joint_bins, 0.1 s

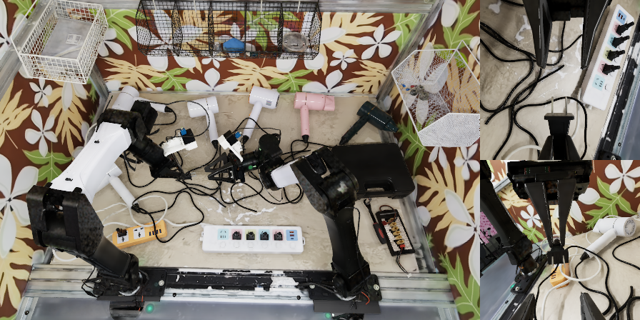R joints 33 126 62 72 -76 34, 284 82 151, -34 94 3, 83 32 -45, 41. L joints -10 92 80 -77 34 50, 264 164 177, -11 -55 -83, -85 -39 36, 13. Camera -119 -17 898, 52 2 -86, 2 -100 -1

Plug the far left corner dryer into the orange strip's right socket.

128 129 128 132 127 131 111 128 127 127 129 128 128 0
